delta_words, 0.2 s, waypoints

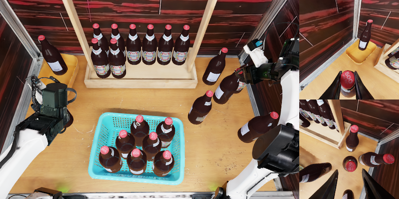R 393 616 473, -29 76 58, 89 -1 45, 56. L -365 644 362, -60 44 67, 76 3 65, 29. Camera 867, 3 88 48, 100 -3 0

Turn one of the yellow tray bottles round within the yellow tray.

R left 2 down 25 away 17 tipnear 1 cw 1 close 1 L right 2 down 4 away 7 tipaway 2 tipright 1 close 29
